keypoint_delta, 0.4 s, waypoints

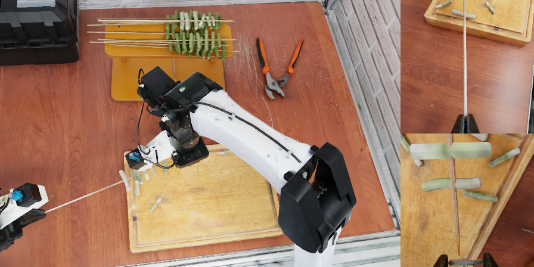R 38 766 290, 1 100 -1, -43 1 90, 30. L -239 768 154, 64 71 30, 42 0 -91, 1. Camera 872, 9 91 40, 99 -10 0

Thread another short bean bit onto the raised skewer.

R501498498495500505499499497 L500500500498500505502499496
